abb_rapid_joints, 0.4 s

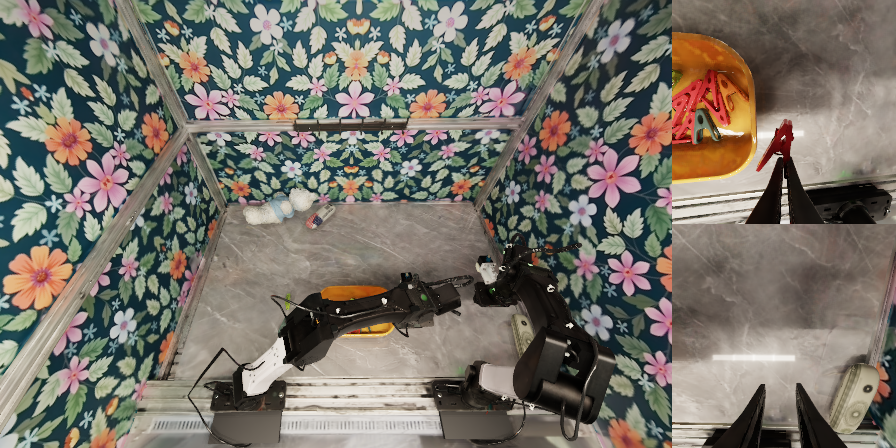R joints -22 76 51 -55 -5 -21, 238 -385 106, 20 1 -98, 0 -100 -1, 31. L joints -73 130 117 -65 -12 -72, 184 -152 107, 26 -11 -96, 0 -99 11, 4. Camera -109 54 904, 63 1 -77, 0 -100 -1
T_ROB_R: MoveAbsJ [-21.5,75.6,51.3,-54.8,-4.9,-21.4], vmax, fine, tool0;
T_ROB_R: g_MoveTo 31.4;
T_ROB_L: MoveAbsJ [-73.3,129.7,116.8,-65.2,-12.2,-71.6], vmax, fine, tool0;
T_ROB_L: g_MoveTo 3.8;

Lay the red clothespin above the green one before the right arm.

T_ROB_R: g_MoveTo 30.1;
T_ROB_L: MoveAbsJ [-75.7,139.2,124.0,-65.9,-11.6,-90.5], vmax, fine, tool0;
T_ROB_L: g_MoveTo 0.0;
